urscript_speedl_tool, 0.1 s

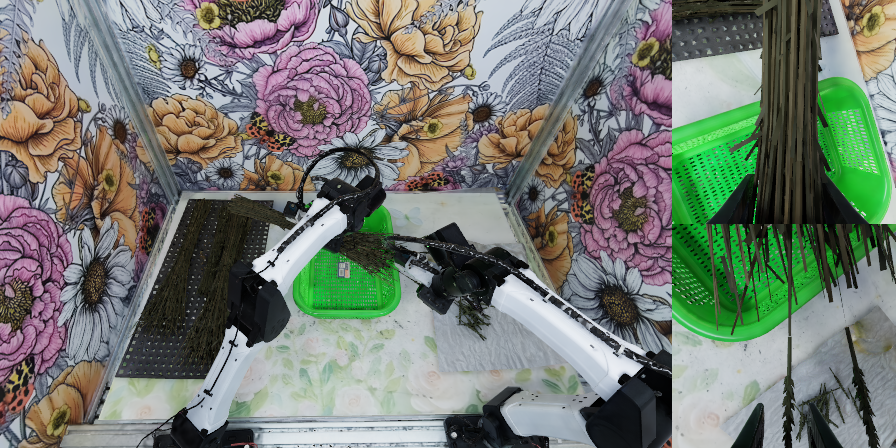R 222 697 409, -12 91 39, 59 -25 77, 31. L -22 679 554, -34 82 46, 33 -35 88, 46. Camera 865, 2 76 65, 100 -2 0

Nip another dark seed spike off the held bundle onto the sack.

speedl(in_tool([0.003, 0.002, -0.004, 0.00, 0.00, 0.00]), a=5) # right
rq_move(172) # right
speedl(in_tool([0.000, 0.000, 0.000, 0.00, 0.00, 0.00]), a=5) # left
rq_move(247) # left
